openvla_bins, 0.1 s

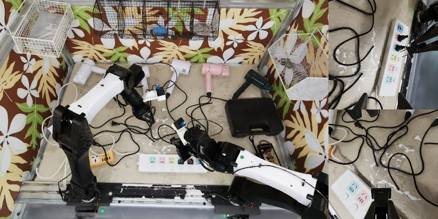R 51 131 790, -53 -6 85, 77 -46 45, 16. L -53 39 812, 55 69 47, 22 42 -88, 41. Camera 898, -1 -52 -86

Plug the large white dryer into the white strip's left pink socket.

127 128 127 125 132 130 0 124 127 128 124 116 122 113
